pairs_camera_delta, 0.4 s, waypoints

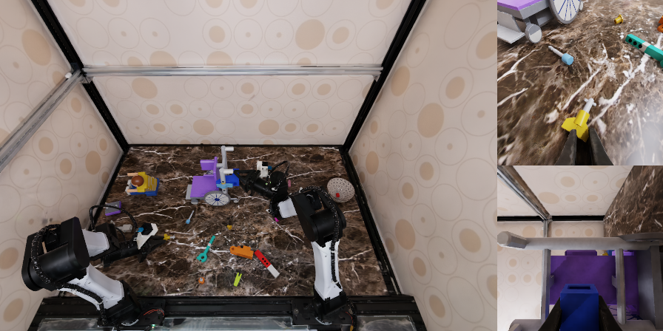R -46 38 924, -87 -39 31, -1 64 77, 30. L -336 288 891, 74 -4 67, 53 66 -54, 12. Camera 888, 1 -64 -77

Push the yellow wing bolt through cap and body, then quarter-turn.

R: position x=+0 y=+0 z=+0 rotation rx=-0.1 ry=+0.0 rz=+0.0 grip=-6 | L: position x=+0 y=+0 z=+0 grip=-10
